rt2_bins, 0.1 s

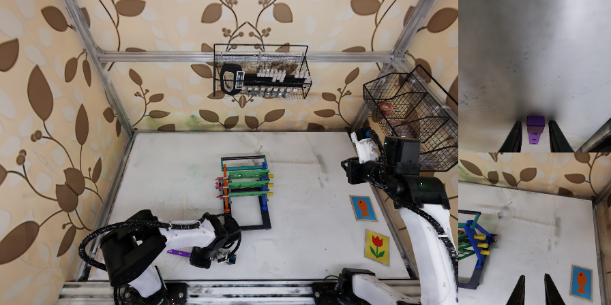R 299 -293 321, 76 14 -64, 18 -98 0, 19. L 120 177 16, 4 32 -95, -99 17 1, 27. Camera -130 63 898, 63 0 -77, 0 -100 0

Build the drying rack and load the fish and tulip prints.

0 128 128 128 128 128 128 203 128 128 128 128 128 128 255
